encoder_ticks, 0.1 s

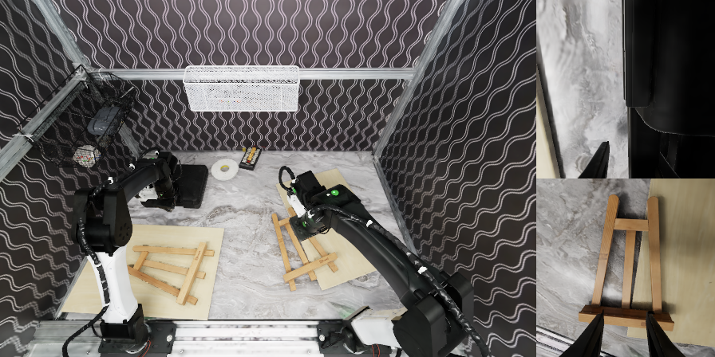R joints 29 81 72 -66 1 3, 260 -167 160, 23 11 -97, 43 -90 0, 39. L joints -2 124 96 -59 -9 -90, 426 321 31, 5 16 -99, 100 -3 5, 35. Camera -56 -62 800, 63 0 -78, 0 -100 0
2373,2973,2865,1295,2059,2080,39,2031,3464,3140,1380,1945,1024,35

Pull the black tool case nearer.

2373,2973,2865,1295,2059,2080,40,2030,3458,3149,1355,1940,1024,36
